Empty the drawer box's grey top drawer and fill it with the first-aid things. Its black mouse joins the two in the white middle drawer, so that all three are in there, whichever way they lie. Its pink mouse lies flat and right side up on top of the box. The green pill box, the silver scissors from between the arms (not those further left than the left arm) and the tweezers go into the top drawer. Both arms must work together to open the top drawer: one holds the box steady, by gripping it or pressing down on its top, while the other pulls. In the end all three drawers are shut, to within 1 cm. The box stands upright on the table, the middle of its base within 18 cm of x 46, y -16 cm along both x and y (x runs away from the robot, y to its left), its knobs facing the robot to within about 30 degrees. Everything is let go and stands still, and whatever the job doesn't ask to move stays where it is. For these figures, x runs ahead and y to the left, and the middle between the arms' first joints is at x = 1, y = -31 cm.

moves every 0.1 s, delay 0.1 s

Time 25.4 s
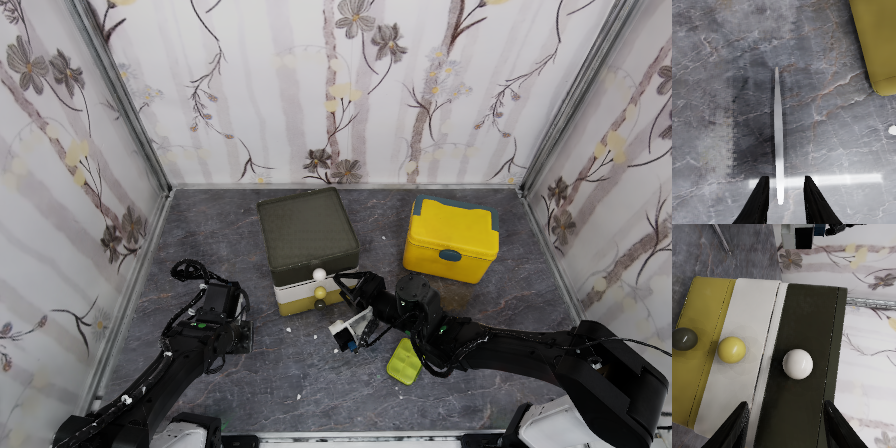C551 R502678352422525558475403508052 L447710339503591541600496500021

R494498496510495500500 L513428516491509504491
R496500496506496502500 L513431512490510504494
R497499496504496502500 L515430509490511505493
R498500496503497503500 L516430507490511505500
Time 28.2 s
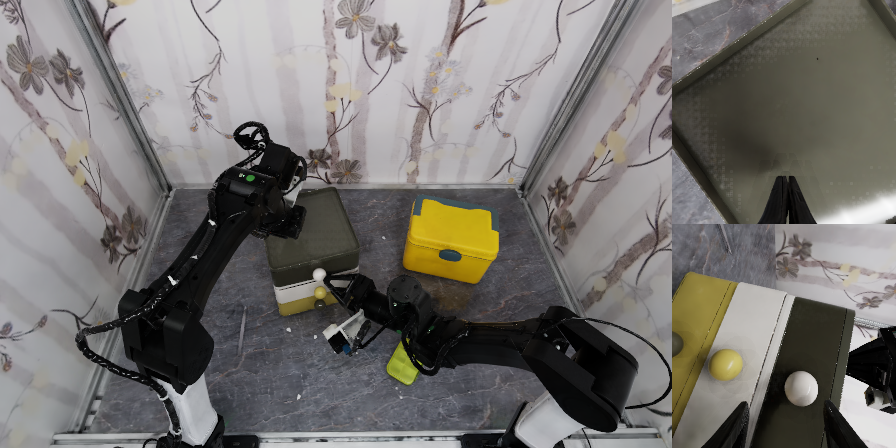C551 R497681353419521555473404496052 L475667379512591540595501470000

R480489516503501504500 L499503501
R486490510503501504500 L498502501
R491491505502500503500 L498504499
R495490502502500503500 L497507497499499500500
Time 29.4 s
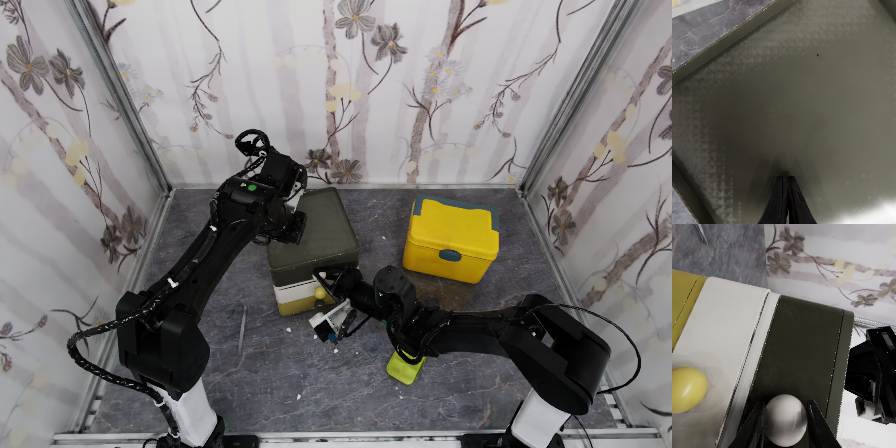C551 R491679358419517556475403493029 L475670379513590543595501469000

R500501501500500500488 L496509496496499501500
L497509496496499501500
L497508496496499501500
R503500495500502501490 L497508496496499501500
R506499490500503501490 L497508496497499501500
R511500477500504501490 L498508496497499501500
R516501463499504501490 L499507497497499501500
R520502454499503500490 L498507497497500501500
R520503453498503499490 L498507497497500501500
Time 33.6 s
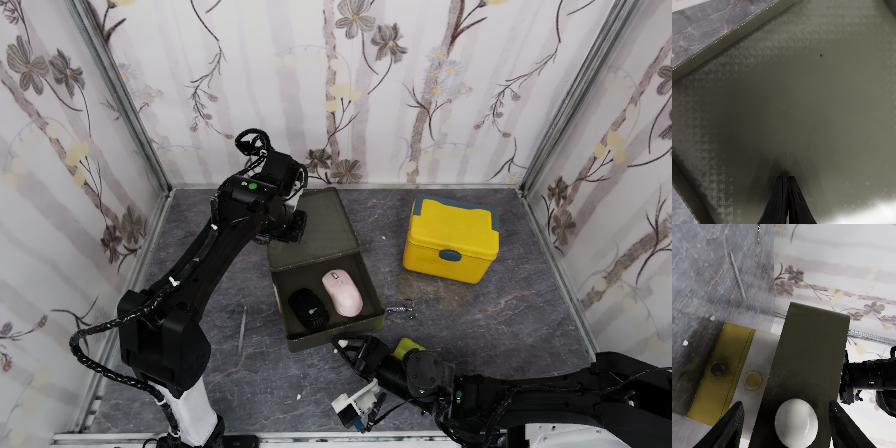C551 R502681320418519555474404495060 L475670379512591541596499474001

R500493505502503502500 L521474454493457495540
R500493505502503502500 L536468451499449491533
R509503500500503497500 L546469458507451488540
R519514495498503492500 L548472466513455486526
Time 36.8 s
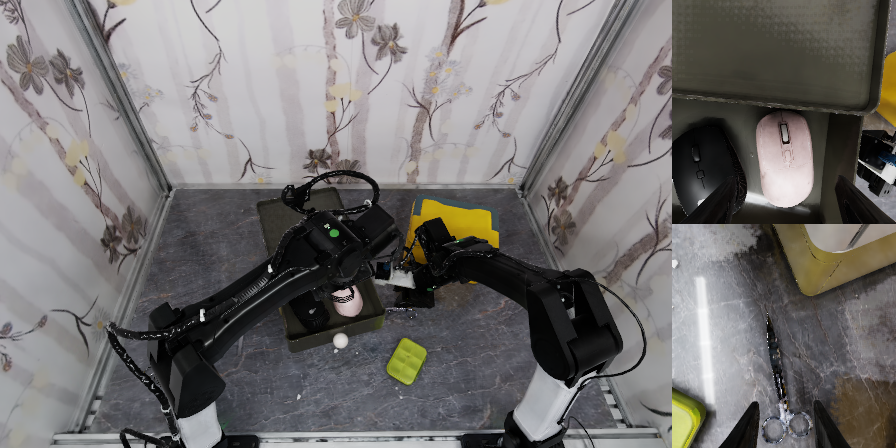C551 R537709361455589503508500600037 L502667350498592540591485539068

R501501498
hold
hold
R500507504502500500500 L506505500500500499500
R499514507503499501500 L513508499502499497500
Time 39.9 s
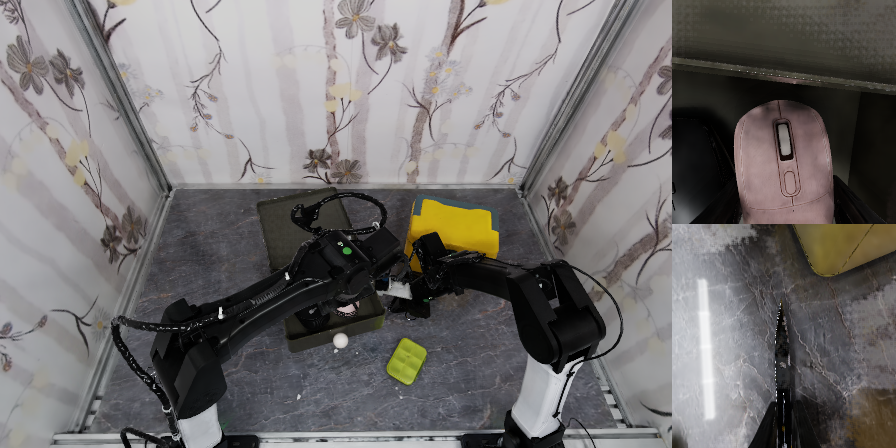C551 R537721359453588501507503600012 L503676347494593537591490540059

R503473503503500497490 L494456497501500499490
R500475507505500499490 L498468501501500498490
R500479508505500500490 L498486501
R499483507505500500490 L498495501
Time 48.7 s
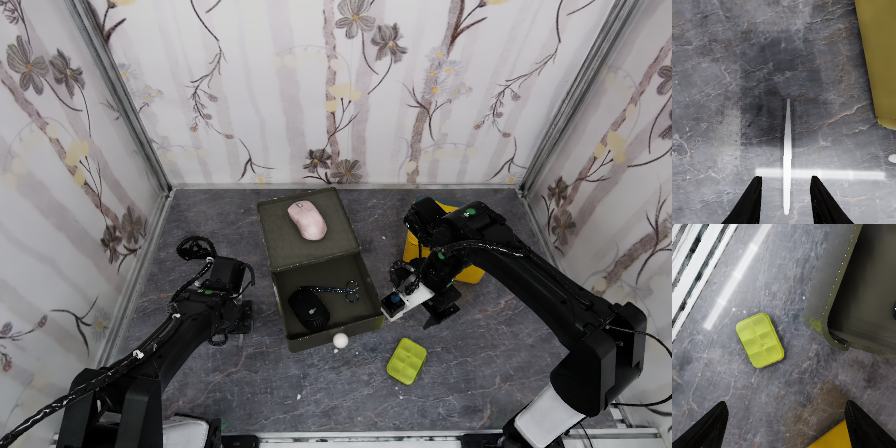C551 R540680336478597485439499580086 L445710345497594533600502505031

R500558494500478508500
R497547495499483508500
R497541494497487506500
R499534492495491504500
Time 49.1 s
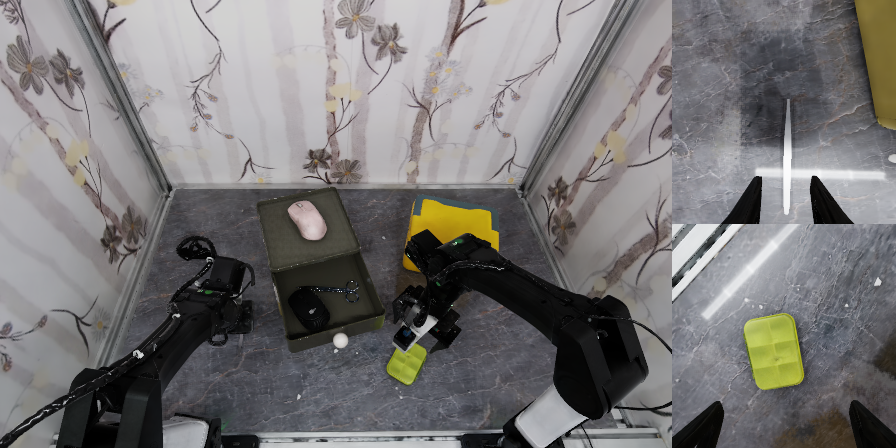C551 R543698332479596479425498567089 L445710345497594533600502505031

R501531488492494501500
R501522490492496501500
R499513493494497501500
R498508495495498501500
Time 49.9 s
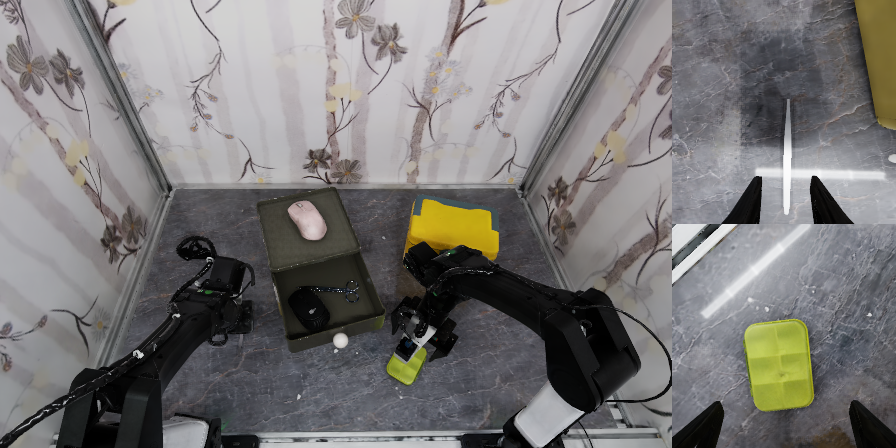C551 R544706330479595475422499562089 L445710345497594533600502505031

R501503495496499500500
R501501496
R501501497
R502500497
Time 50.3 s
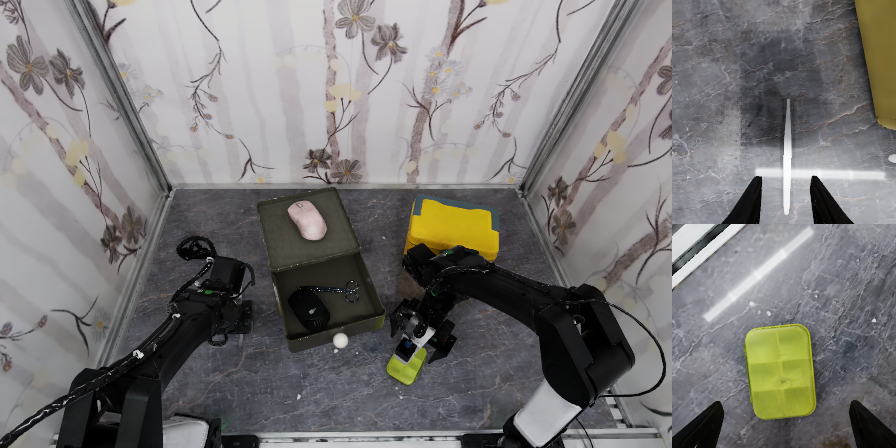C551 R543707329479594472421500561089 L445710345497594533600502505031

R502500498
R501499498
hold
hold
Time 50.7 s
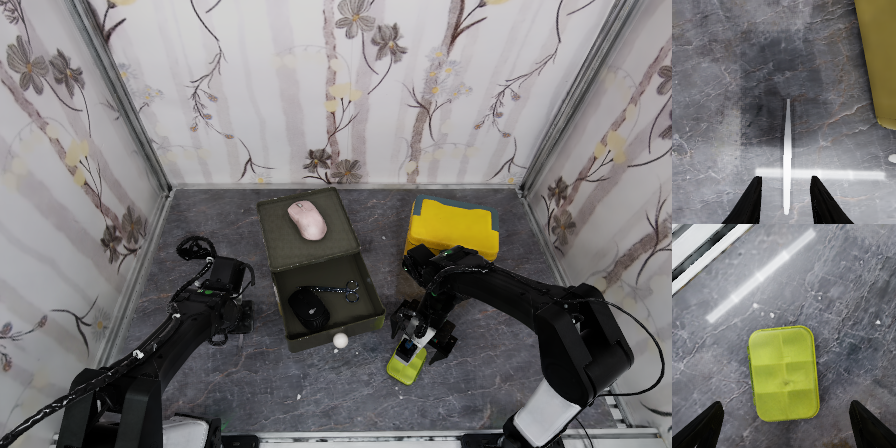C551 R544707328479593471421501561089 L445710345497594533600502505031

hold
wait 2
R497509507503501501500 L502505504503502499500
R495518512506501502500 L503511509506504499500
R496530512506501502500 L503520506504504499500
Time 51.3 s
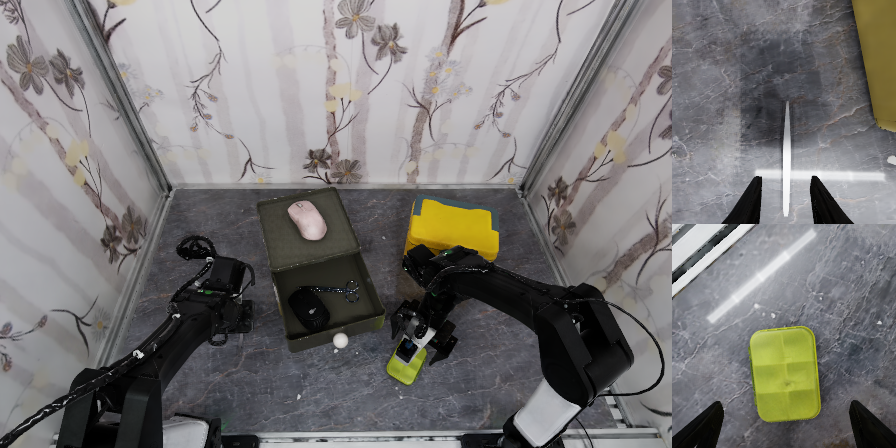C551 R544708328479593471421501561089 L445711346497594534600501504031

R497537511505501502500 L502526502502504499500
R500533506502501500500 L501524500501502500500
R501527503500501499500 L499521499500501500500
R500515504 L499516500
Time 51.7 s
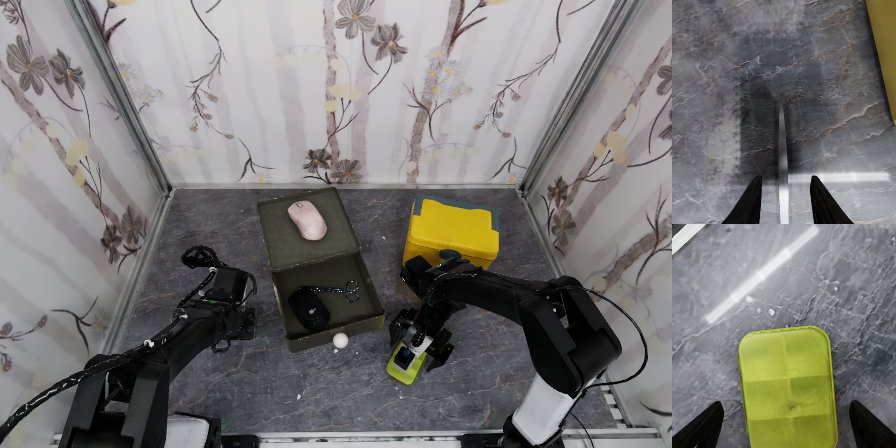C551 R544718328480593470421503561089 L446718345499594535600501501031

R499508505 L499513500
R499504505503501501500 L498513496499500500500
R499503505503501501500 L497514493498500501500
R499503504 L497511493
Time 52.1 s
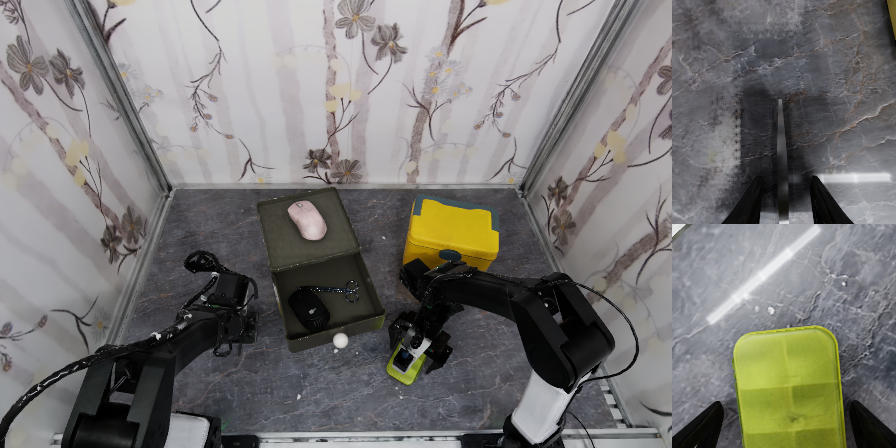C551 R544720328480593469421504561089 L446722345499594535600501501031

R499501504 L497510492
R499501504 L497510491497499501500
R500500502 L497510491496499501500
R501500501501500499462 L497510491496500501500
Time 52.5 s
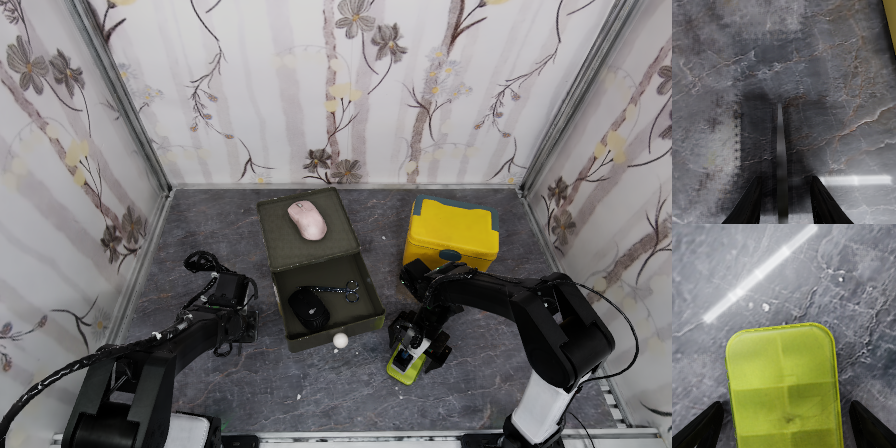C551 R544721329479593471421502562089 L446722346499593536600501501031

R501500500500500499462 L497511491496499501500
R501499500500500499480 L497510491496500501500
R501499500500500499485 L497510491496500501500
R501499500500500499485 L497510490496499501500
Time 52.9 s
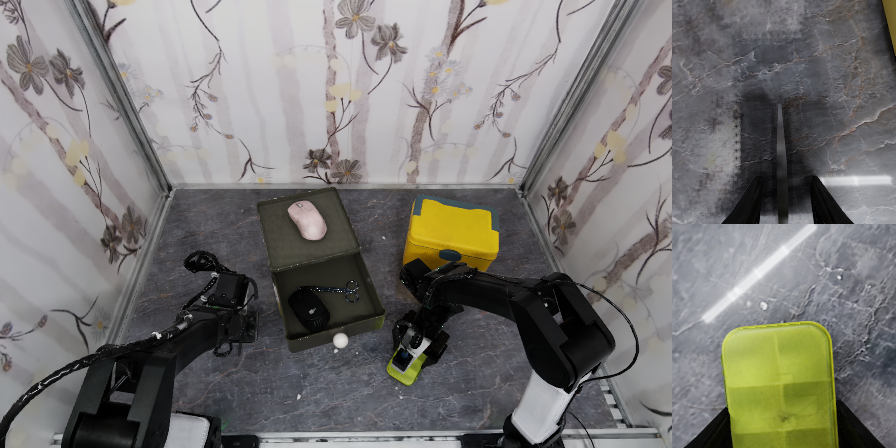C551 R544721329479593471421502562067 L446722346499593536600501501031

R501499500500500499485 L497510490496499501500
R503491496498500498490 L497510490496499501469
R505483492496500497490 L497510490496500501469
R503476496498500499490 L498510489495500500488
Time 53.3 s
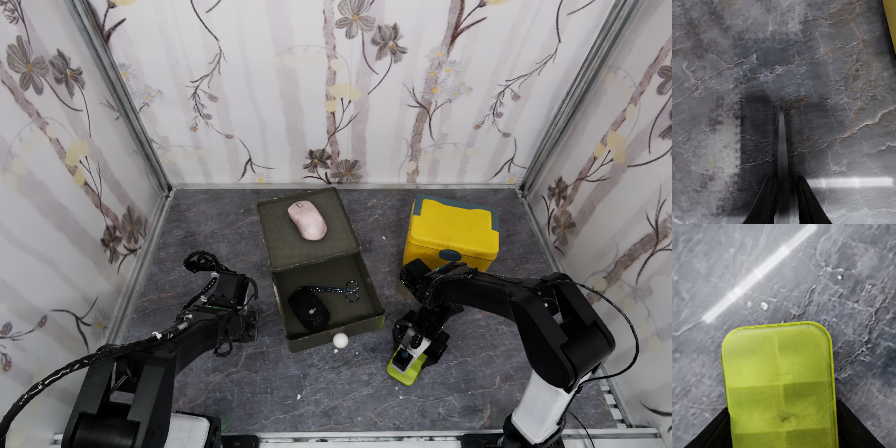C551 R545721328480593470422503562067 L445722346498593537600501501010

R498471504502500501490 L499510488495500500495
R496477506503500502490 L499510489495500500495
R497485504 L499510489495500500495
R499492500 L498503482491500500495
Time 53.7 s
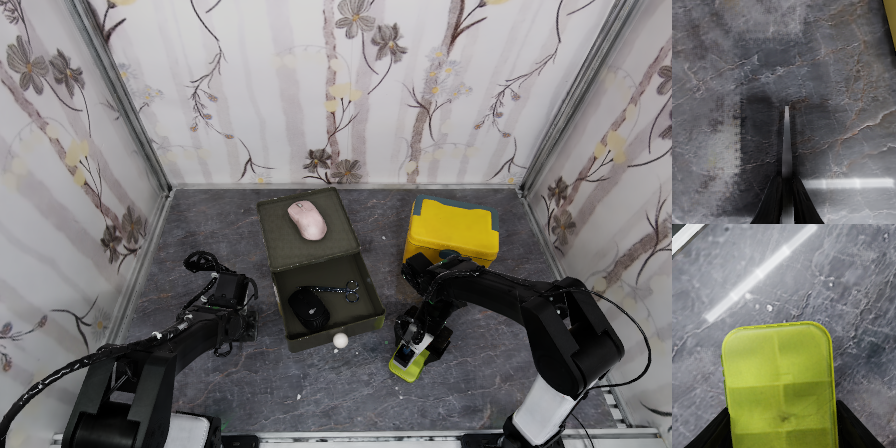C551 R544715329480594472422502562067 L445722346498593537600501501007

R499493500 L497497475488500501495
R499494500 L498485483492500500495
R498494501 L499474494497500500495
R498495501 L500476499
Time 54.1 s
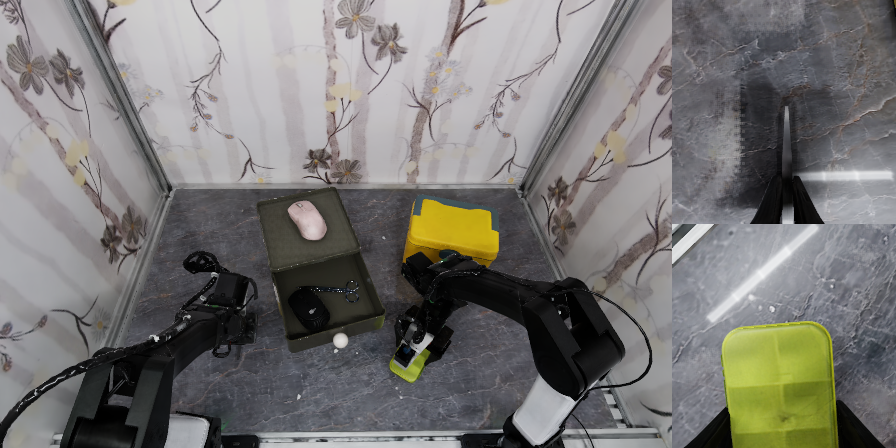C551 R545714329481594471422503562067 L445721343498595532600502501007

R498496501 L501479506
R499498501 L500485505
L500488504
L501488506
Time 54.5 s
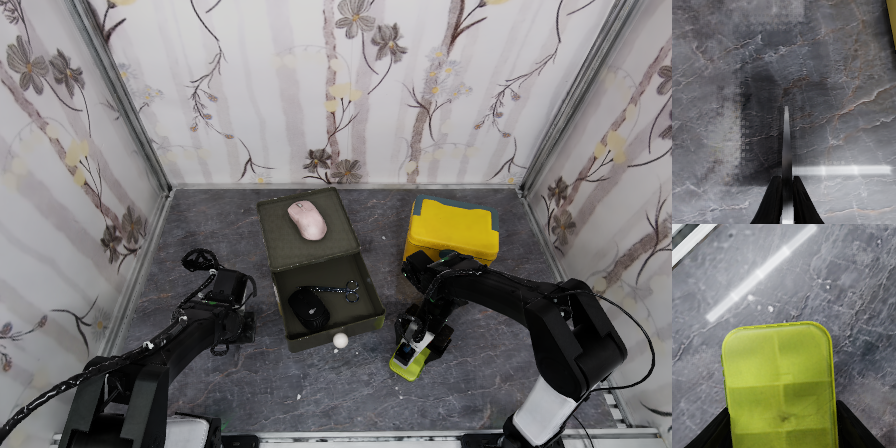C551 R545713329480594471422502562067 L445719342498595531600502501007

L501487507
L501488507503500499495
L501492505
L500497502
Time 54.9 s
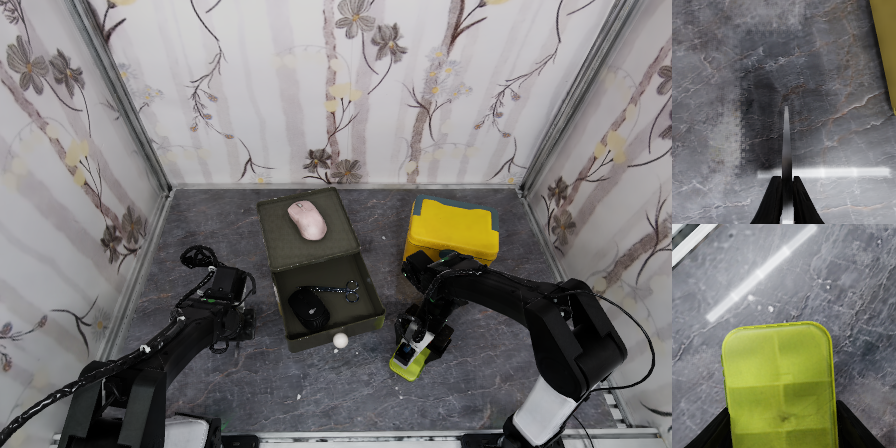C551 R545713329480594471422502562067 L445716344498594533600502501007

hold
hold
hold
hold
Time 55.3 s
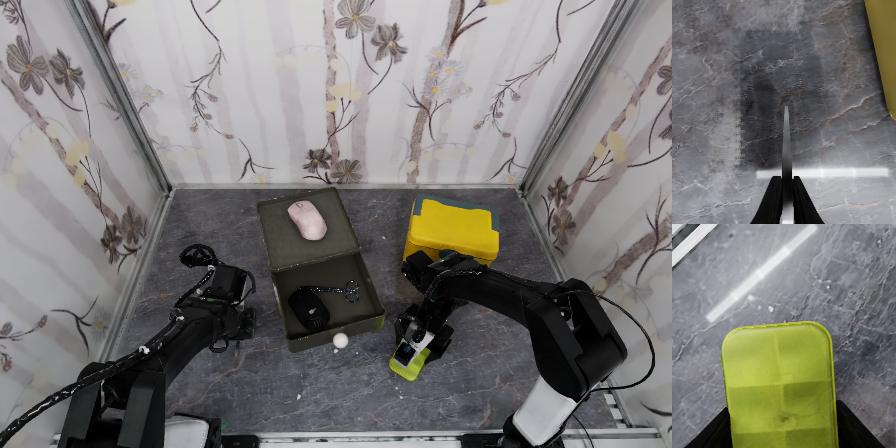C551 R545713329480594471422502562067 L445715344499595533600501501007

hold
L499495488495501501495
L499490475489502502495
L501469470488503502495
L504451468488505502495
L509435472490506502495
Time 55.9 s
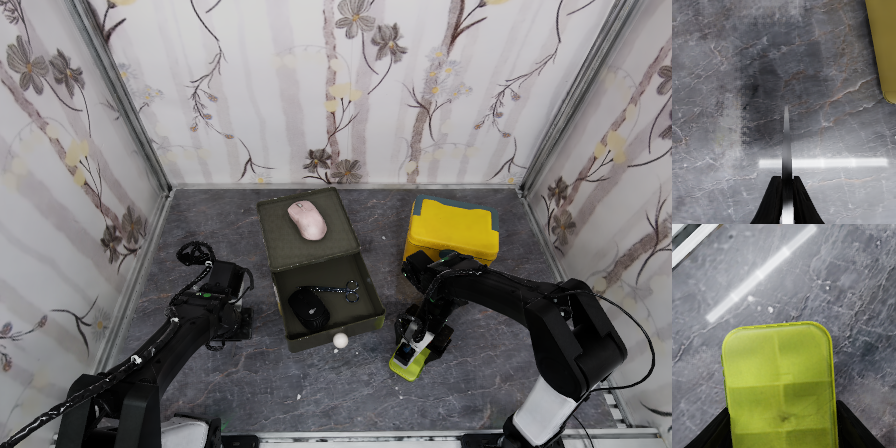C551 R544713329480594471422502562067 L445709340498596528600502500007

L513429474491507502495
L518431476492507502495
L519433477492506502495
L525436481493505502495
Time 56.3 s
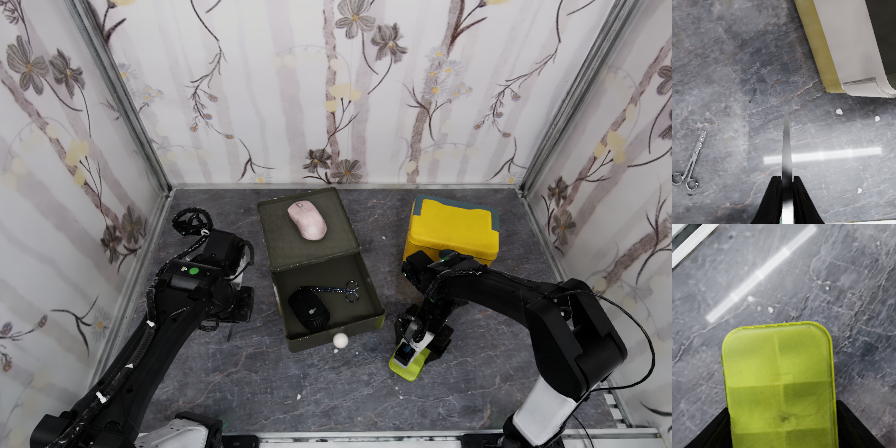C551 R544713329480594471422502562067 L451682339501596530600502491007

L529440486493504503495
L542448494495503503495
L549453500497502502495
L564468507501503500495
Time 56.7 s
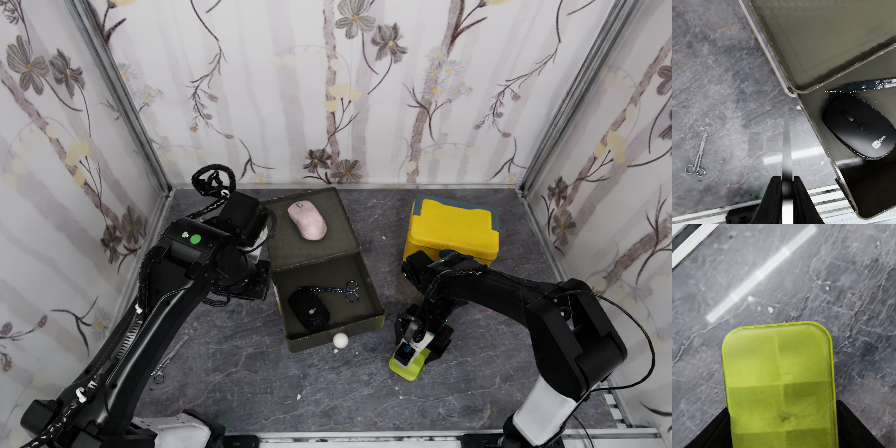C551 R544713329480594471422502562067 L465658340506595531598500481007

L573481513504503499495
L575507513503504499495
L574524515503504499495
L558535513502502500495
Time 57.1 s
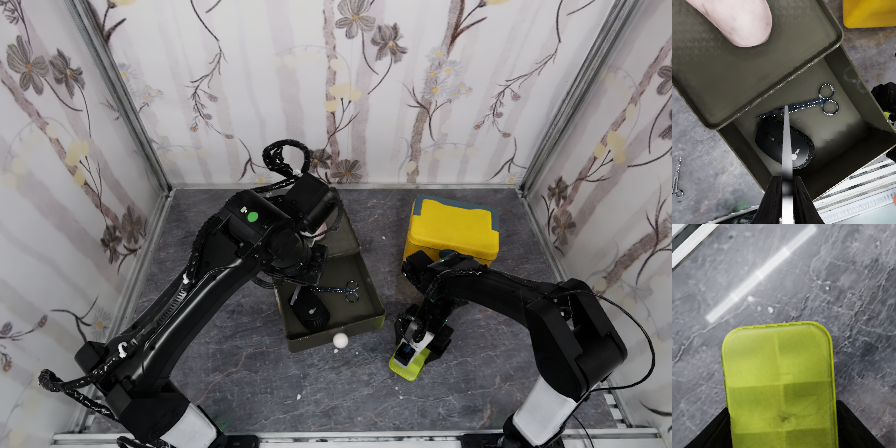C551 R544713329480594471422502562067 L490652343513594533595497470007

L549537511503502500495
L535537509503501500495
L529535508504501500494
L522537508504500499494
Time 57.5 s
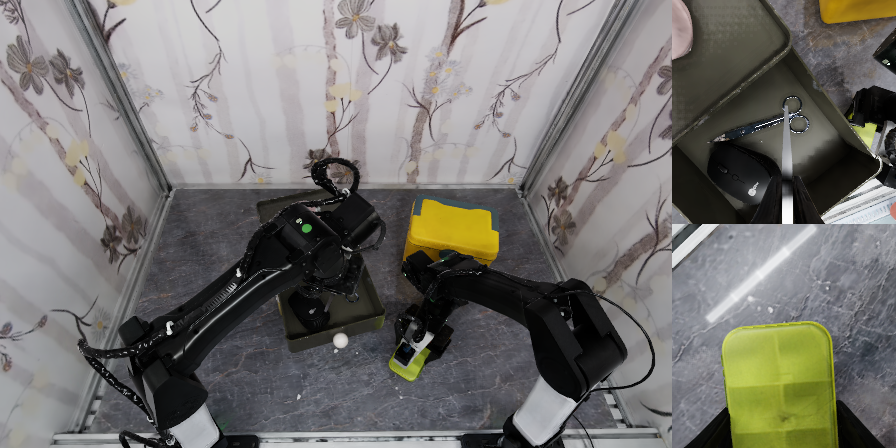C551 R544713329480594471422502562067 L503662344515594531593497464007

L518540509504499499495
L512544506503498500494
L507542505503498500494
L502535501502498501494
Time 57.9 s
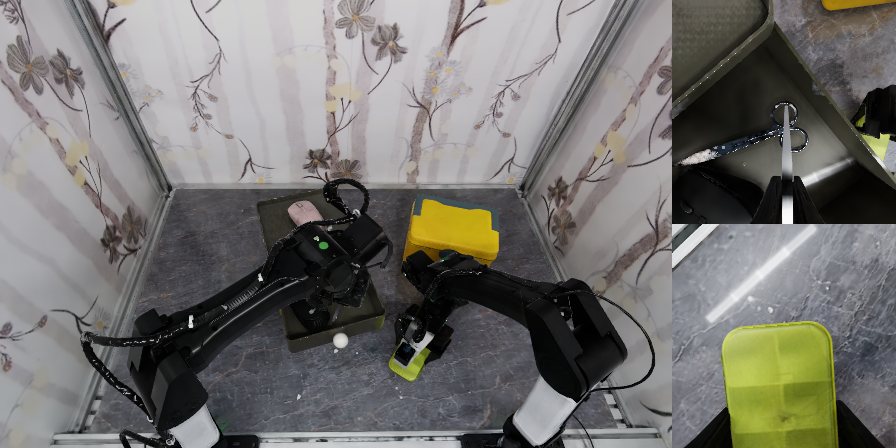C551 R544713329480594471422502562067 L506675344514594530593498463007

L497527498501498503494
L498514499502498501494
L500506500503498501494
L499505498
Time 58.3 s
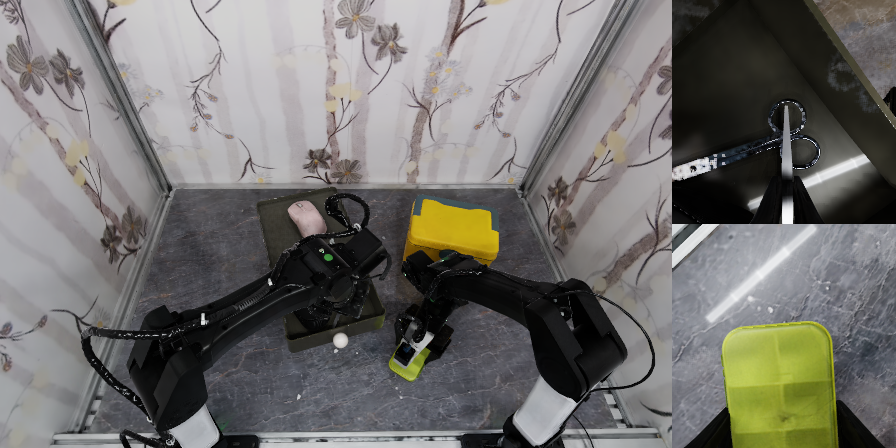C551 R544713329480594471422502562067 L506682344512595529593499463007

L498505498
L498505498
L498505498
L498505498501499501514
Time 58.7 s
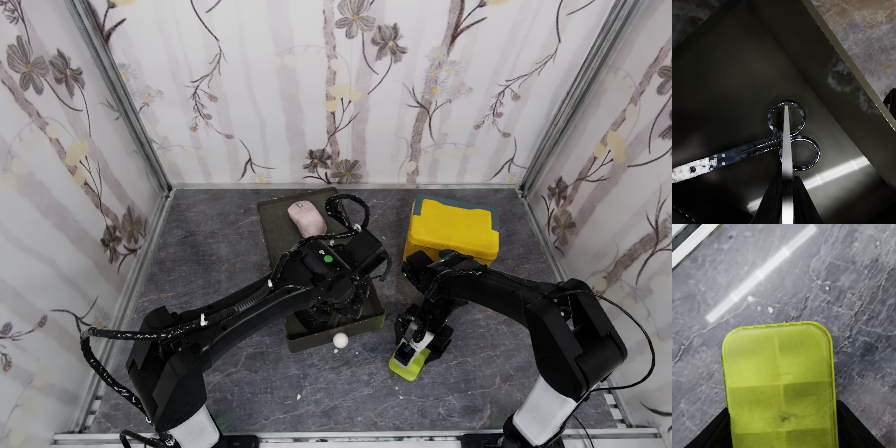C551 R544713329480594471422502562067 L506683344512594531593500464007

L498505498500499501510
L498504498499499501508
hold
hold
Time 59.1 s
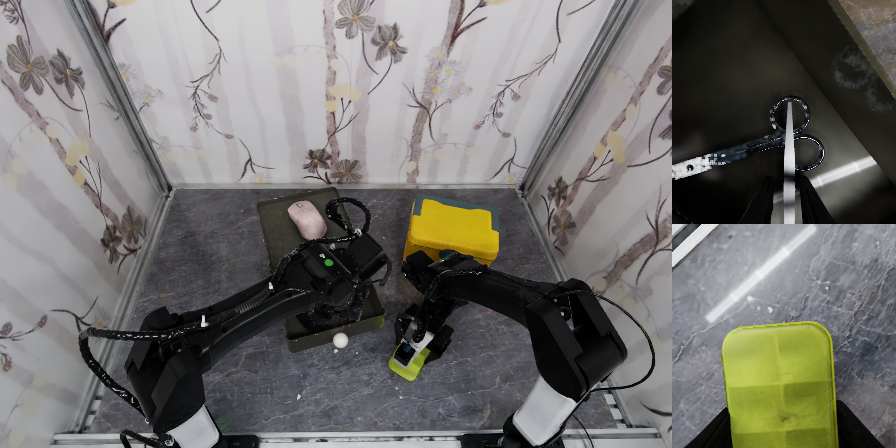C551 R544713329480594471422502562067 L505684344511594531594501465017

hold
L494495495498501503500
L488489490495501506500
L487472490495498506500
L490455492495494504500
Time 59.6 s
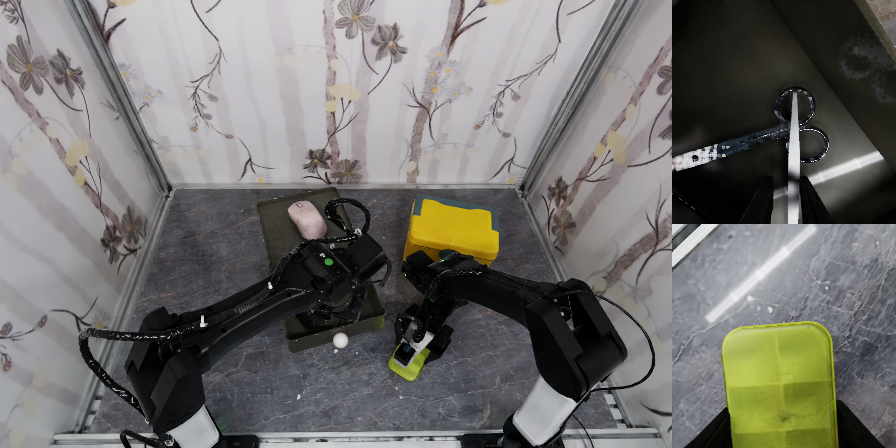C551 R544713329480594471422502562067 L504682342508595529594502465017

L487458494495479500510
L481473493492466498510
L472494490489454499527
L471503491489447499522
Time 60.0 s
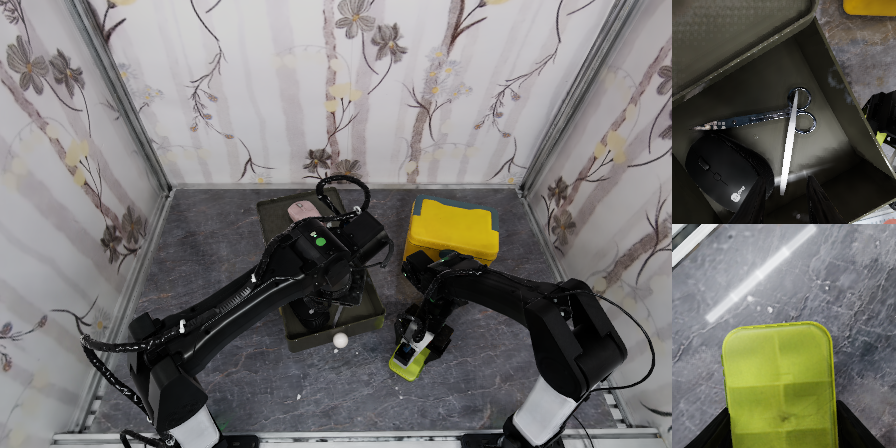C551 R544713329480594471422502562067 L502668341507595529599497483031

L471505493491444500530
L471504495492444501519
L473502497495450501514
L475502498496455501505
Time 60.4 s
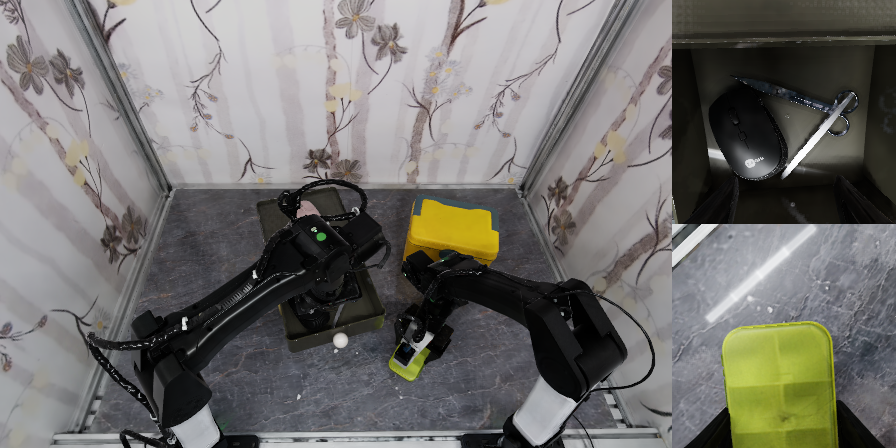C551 R544713329480594471422502562067 L496669338497598522594495533066

L480502499497470502500
L484502500498482503500
L489501501498491503500
L491501501498495503500
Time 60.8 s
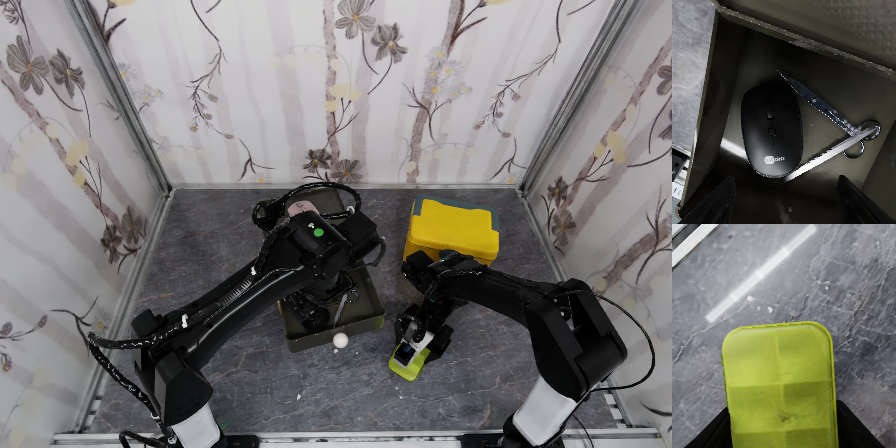C551 R544713329480594471422502562067 L492669338492598519581495558070

L491501501498496503500
L492501501498497503500
L492501501498498503500
L494501501498498503500
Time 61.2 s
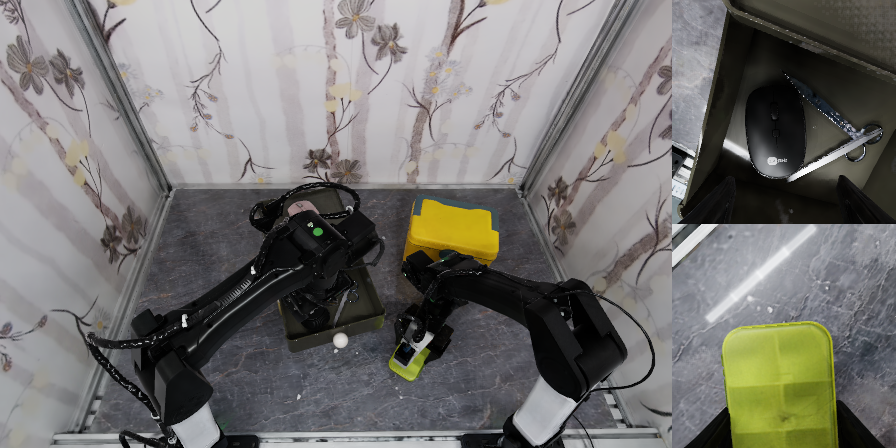C551 R544713329480594471422502562067 L490669338491598518580496560070

L497501501
hold
hold
hold
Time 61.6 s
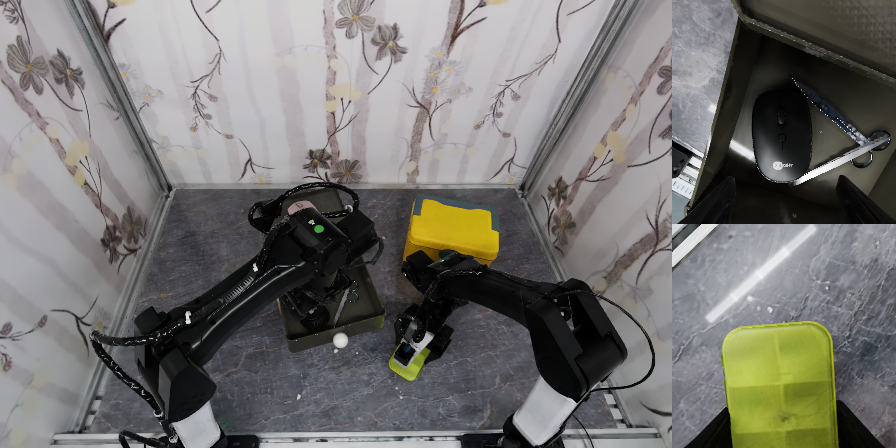C551 R544713329480594471422502562067 L489669338489598516579499561070

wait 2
L503505503501500499500
L506511506502500497500
L507521506502500498500
L506529505
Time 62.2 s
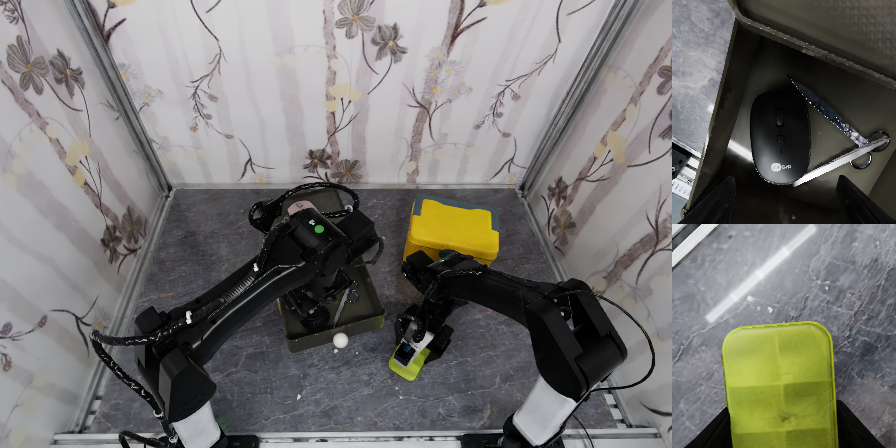C551 R544713329480594471422502562067 L490671338489598516579499561070

L505529503501500499500
L504526502
L502520500501500499500
L499517497500500500500
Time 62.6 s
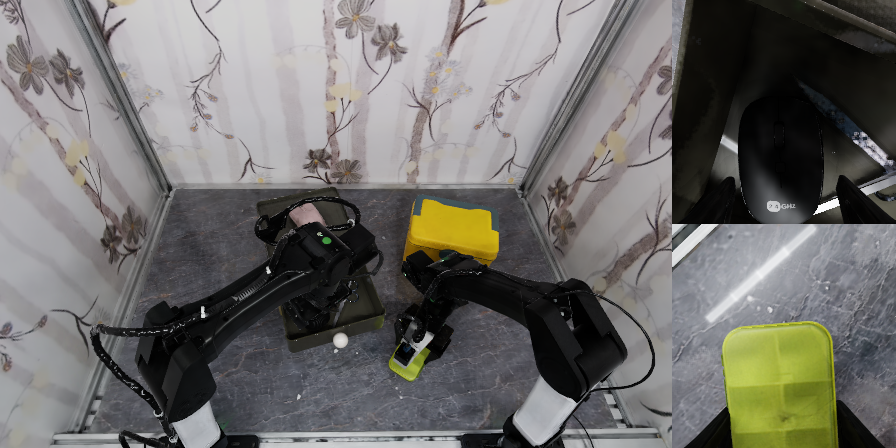C551 R544713329480594471422502562067 L489680338486598514579502562070

L500508498
L500504499
hold
hold
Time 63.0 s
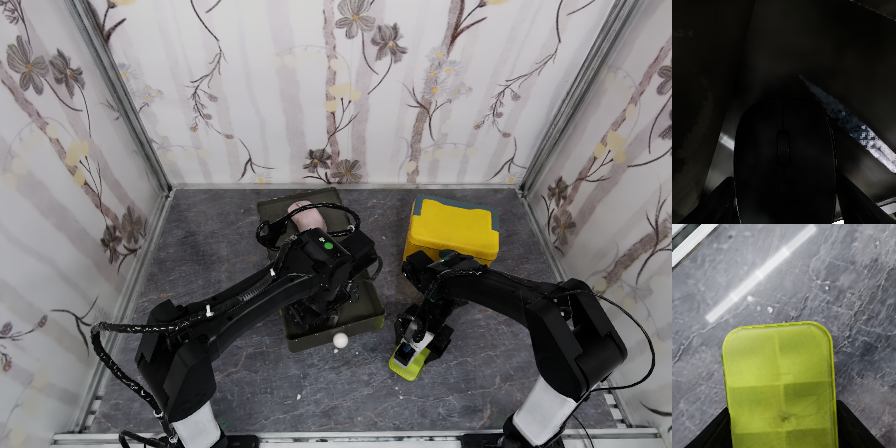C551 R544713329480594471422502562067 L489683338485598513578504562070

hold
hold
hold
hold
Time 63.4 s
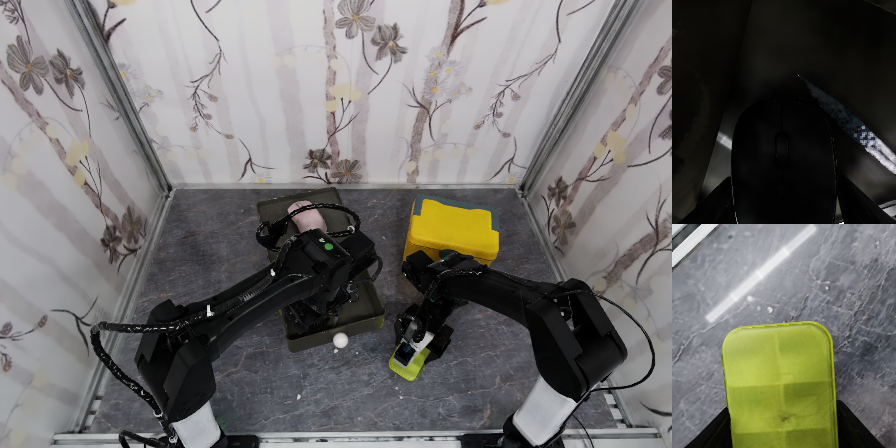C551 R544713329480594471422502562067 L489684338485598514578503562070

L500499499501501499477
L501499499501501499477
L501499499500500499486
L501499499500500500487
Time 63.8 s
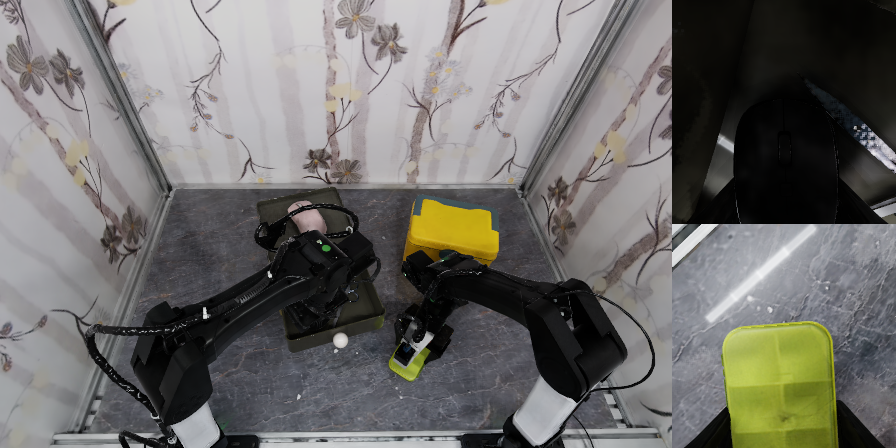C551 R544713329480594471422502562067 L489684338486598515578502562060

L501499499500500500487
L497491496499500501490
L492484492498500502490
L492466493499500500490
L494451494502500498490
L500451499504500495490
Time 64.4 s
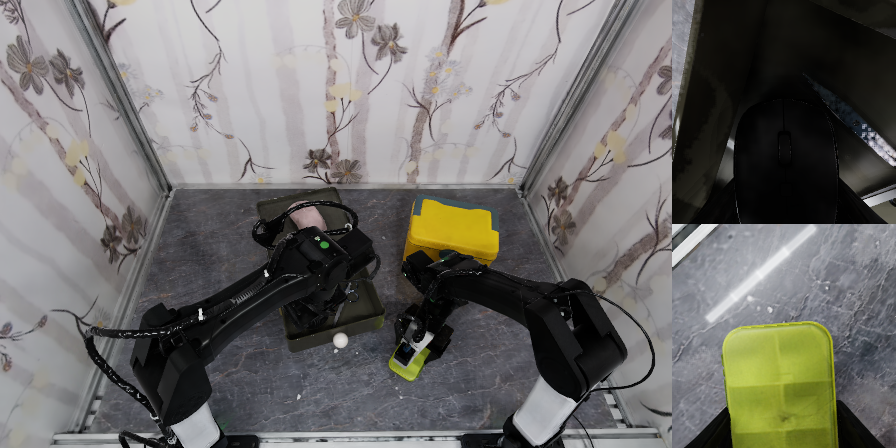C551 R544713329480594471422502562067 L488679337487598515578501562060

L503460501505501494490
L500479500502501498490
L499491498
L498497498
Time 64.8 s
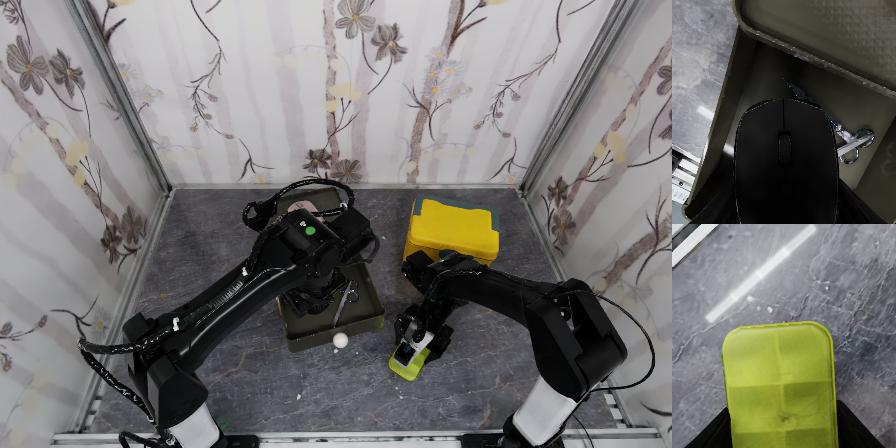C551 R544713329480594471422502562067 L490667339493598521578492562060

L499498499
L500498499
L500498499
L500498500
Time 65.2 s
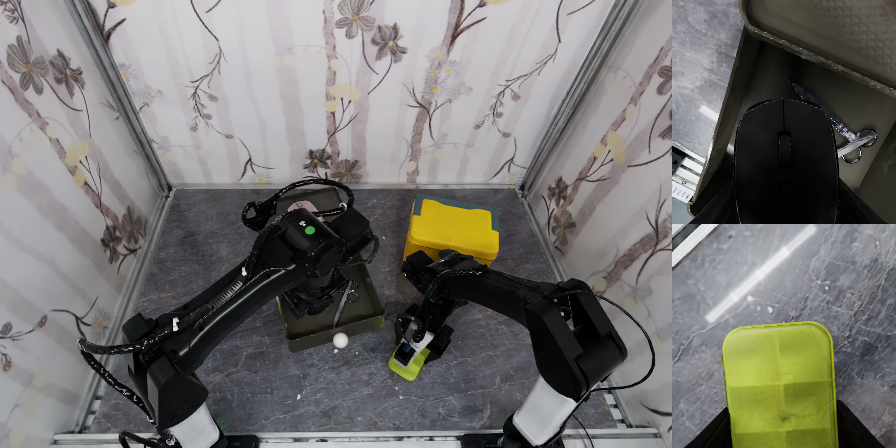C551 R544713329480594471422502562067 L489667338492598520578493562060

hold
hold
hold
L501502500
